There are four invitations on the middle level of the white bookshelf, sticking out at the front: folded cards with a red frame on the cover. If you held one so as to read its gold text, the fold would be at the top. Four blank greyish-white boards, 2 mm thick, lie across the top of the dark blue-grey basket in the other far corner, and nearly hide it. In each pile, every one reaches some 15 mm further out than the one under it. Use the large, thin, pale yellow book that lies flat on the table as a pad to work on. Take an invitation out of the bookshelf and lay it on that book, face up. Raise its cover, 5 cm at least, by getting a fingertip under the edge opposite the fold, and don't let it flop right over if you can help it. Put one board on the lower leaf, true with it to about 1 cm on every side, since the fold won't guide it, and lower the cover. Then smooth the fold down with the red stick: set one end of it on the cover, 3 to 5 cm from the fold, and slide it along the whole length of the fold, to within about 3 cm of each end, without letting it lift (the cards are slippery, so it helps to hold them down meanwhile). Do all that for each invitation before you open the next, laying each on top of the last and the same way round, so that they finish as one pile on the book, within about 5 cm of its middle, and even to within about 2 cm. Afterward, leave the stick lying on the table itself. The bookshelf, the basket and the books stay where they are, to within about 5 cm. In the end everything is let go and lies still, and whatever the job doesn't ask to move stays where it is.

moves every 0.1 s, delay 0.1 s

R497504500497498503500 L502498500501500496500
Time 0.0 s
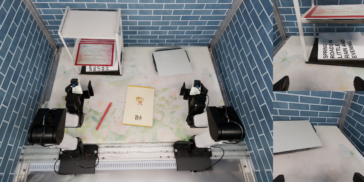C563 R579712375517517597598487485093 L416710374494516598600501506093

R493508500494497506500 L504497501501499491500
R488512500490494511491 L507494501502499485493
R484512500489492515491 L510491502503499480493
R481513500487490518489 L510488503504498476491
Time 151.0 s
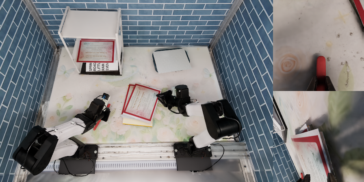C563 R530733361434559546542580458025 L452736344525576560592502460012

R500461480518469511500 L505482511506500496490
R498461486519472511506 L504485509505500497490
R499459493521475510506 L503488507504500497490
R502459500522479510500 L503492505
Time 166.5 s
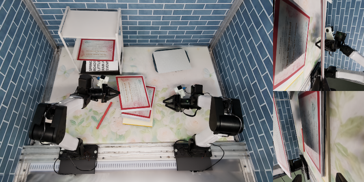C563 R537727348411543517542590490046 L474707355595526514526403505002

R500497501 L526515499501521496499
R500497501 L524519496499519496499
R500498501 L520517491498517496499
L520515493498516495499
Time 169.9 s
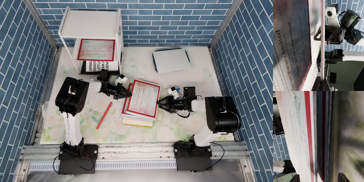C563 R527730348410540515539591491052 L489721358596519479519402498002

R491501514502503501500 L505508501502499504514
R498501511502503501500 L503504504502499503511
R499501507 L502504505502498503500
R499502505 L502504505502498503500
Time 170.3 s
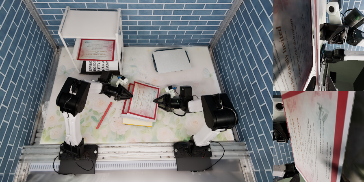C563 R524730351410539518538592492052 L490723356595520478520402499015

R499504503 L502503505502498503500
R499503501 L502504504503498506500
R499502501 L501504502505497508500
L501504501507495512500
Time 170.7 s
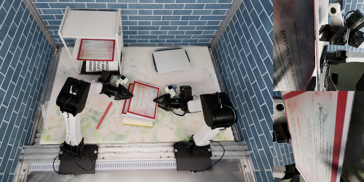C563 R524731351410539519538592491052 L491725358595525480524403497015

L501502501509494515500
L501498502511494518507
L501496504513493520507
L500499504512493522506
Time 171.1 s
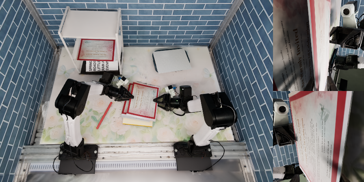C563 R523731351410539519538592492052 L491727357590541487540409491021

L498503503510492523500
L497504503509492523505
L496504503508492523500
L495501504507493521500
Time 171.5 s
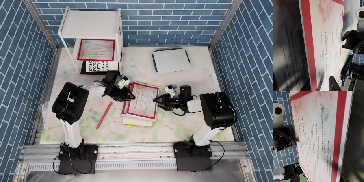C563 R523731351410539518538592492052 L492730356579561495560421487026

L495498505506494518500
L496493507505495512500
L496490508505496507500
L491490509505496505500
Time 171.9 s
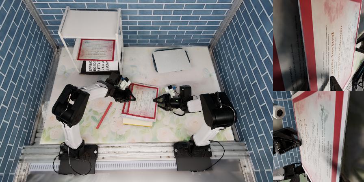C563 R523731351410539518538592492052 L492732356571571498570430487026

L485490510506496504500
L481489510507496504500
L478489509508496504500
L482489508507496503500
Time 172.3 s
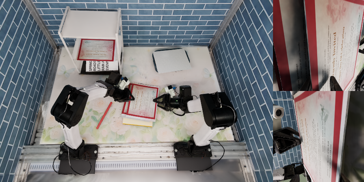C563 R523731351410539518538592492052 L489732356568573501573433487026

L486486507511494503500
L491484506514493503500
L492481507516491503500
L496478511518490503500
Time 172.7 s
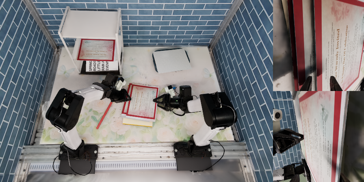C563 R523731351410539518538592492052 L484731356564576511577437486026

L497478512518490503500
L498482512514492503500
L496482513513491503500
L496482512514490504500
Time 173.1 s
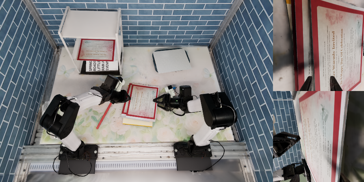C563 R523731351410539518538592492052 L484728357560577523580442484026

L496484509512492503500
L497484510509494501500
L497487511507495500500
L497489510506496499500
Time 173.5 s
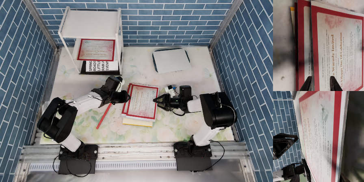C563 R523731351410539518538592492052 L484727357557577529582446484026

L498488509505497499500
L499488507505498499500
L499489506504498499500
L499491505503499499500
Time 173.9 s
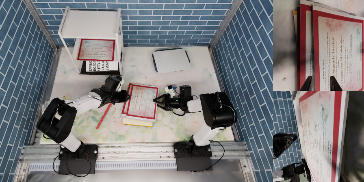C563 R523731351410539518538592492052 L484726358556576532583446484026

L499496503
hold
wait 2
L505501499503501503500
L510502498506502507500
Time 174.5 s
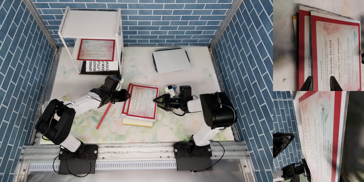C563 R523731351410539518538592492052 L483724359556575534583446483026

L516503497510503512489
L521504496512505516489
L523505498513505520486
L521509500513505523492
